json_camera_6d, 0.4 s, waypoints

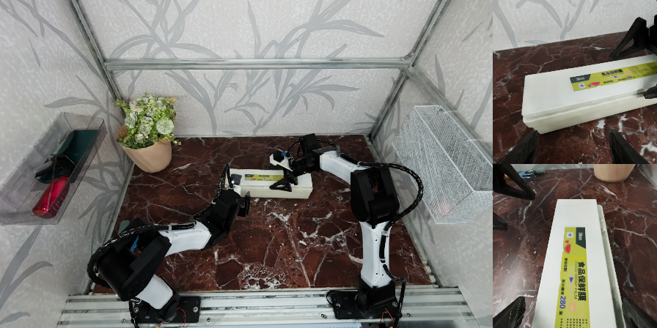R 102 51 970, -85 33 41, 2 -76 65, 94. L -27 103 901, 25 -42 87, 96 21 -17, 65. Camera 880, 0 -63 -77
{"right": {"position": [0.102, 0.051, 0.970], "rotation": [-0.530, -0.558, -0.638, 0.020, -0.761, 0.649], "gripper": 0.094}, "left": {"position": [-0.027, 0.103, 0.901], "rotation": [0.113, -0.882, -0.458, 0.962, 0.213, -0.171], "gripper": 0.065}}

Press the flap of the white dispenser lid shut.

{"right": {"position": [0.102, 0.051, 0.973], "rotation": [-0.536, -0.546, -0.645, 0.018, -0.771, 0.637], "gripper": 0.095}, "left": {"position": [-0.027, 0.103, 0.901], "rotation": [0.113, -0.881, -0.459, 0.963, 0.211, -0.169], "gripper": 0.065}}
